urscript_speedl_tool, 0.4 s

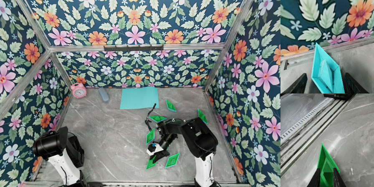R 45 865 235, -59 53 -61, -61 21 77, 21. L -532 878 313, -89 34 31, 33 0 94, 66. Camera 910, -2 76 65, 100 3 0

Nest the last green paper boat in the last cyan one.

speedl(in_tool([0.000, 0.001, 0.000, -0.01, -0.01, 0.00]), a=5) # right
rq_move(233) # right
speedl(in_tool([0.000, 0.000, 0.000, 0.00, 0.00, 0.00]), a=5) # left
rq_move(126) # left
